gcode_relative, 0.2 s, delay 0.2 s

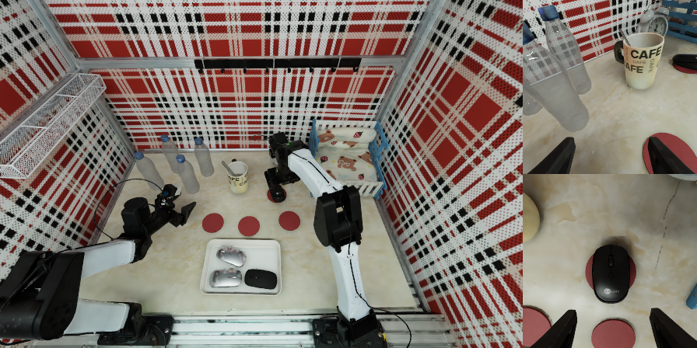R 477 -121 101, 24 8 -97, 32 -95 0, 64. L 378 222 128, 83 -46 -32, -52 -85 -13, 65. Camera -49 -60 796, 64 1 -77, 1 -100 0

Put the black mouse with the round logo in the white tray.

T1 G91 G1 X0.0 Y0.0 Z0.0 A0.0 B0.0 C0.0 S64.4
T2 G91 G1 X13.7 Y13.7 Z-18.9 A-2.4 B1.2 C2.4 S64.9
